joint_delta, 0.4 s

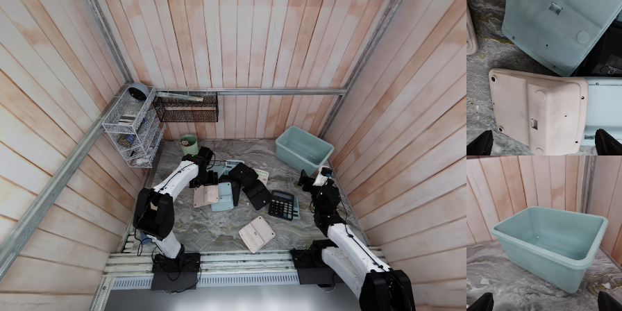R joints 3 48 16 25 13 6, 319 -325 207, 98 -17 -14, -18 -98 -8, 87. L joints -19 97 77 -59 0 -24, 328 191 117, 17 -5 -98, 7 -100 6, 87. Camera -120 66 893, 63 -2 -78, -3 -100 0

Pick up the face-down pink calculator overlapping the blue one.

L475557577401524486500
